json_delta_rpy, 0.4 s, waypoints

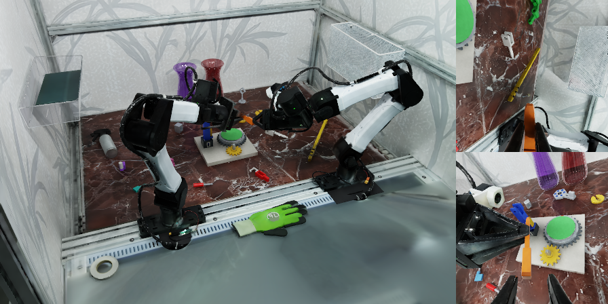R 171 -45 198, 79 45 -41, 29 -87 -41, 30. L 231 -1 190, 30 -85 -43, 15 -40 90, 11. Camera -805 397 861, 76 -26 -60, -32 -95 0

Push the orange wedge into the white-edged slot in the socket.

{"right": {"position": {"x": 18.7, "y": 17.2, "z": -6.9}, "rotation": {"roll": -0.2, "pitch": 0.4, "yaw": 1.1}}, "left": {"grip": 0.00}}
